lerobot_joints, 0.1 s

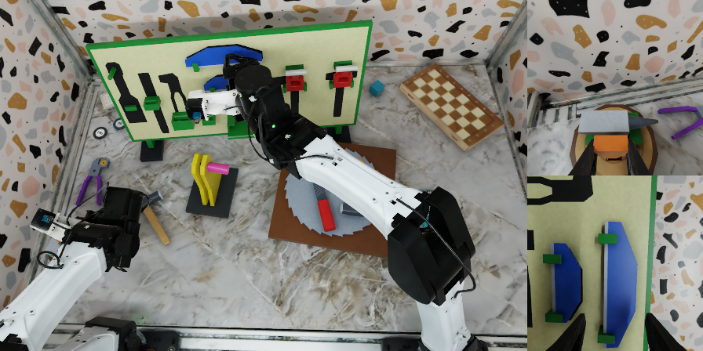R joints 43 119 102 3 17 -81, 493 88 283, 88 42 -23, 24 3 97, 57. L joints -6 68 32 -40 -63 -75, 204 434 124, 20 87 -45, 98 -22 0, 26. Camera -13 -21 860, 44 7 -90, 3 -100 -6
{"right_j1.pos": 42.7, "right_j2.pos": 119.3, "right_j3.pos": 102.0, "right_j4.pos": 3.0, "right_j5.pos": 16.8, "right_j6.pos": -81.5, "right_grip.pos": 61, "left_j1.pos": -6.0, "left_j2.pos": 68.5, "left_j3.pos": 31.8, "left_j4.pos": -40.1, "left_j5.pos": -62.7, "left_j6.pos": -75.0, "left_grip.pos": 28}

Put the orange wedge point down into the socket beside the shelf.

{"right_j1.pos": 43.0, "right_j2.pos": 119.1, "right_j3.pos": 101.1, "right_j4.pos": 4.9, "right_j5.pos": 16.7, "right_j6.pos": -81.8, "right_grip.pos": 60, "left_j1.pos": -6.4, "left_j2.pos": 68.4, "left_j3.pos": 32.6, "left_j4.pos": -41.2, "left_j5.pos": -63.0, "left_j6.pos": -75.3, "left_grip.pos": 0}
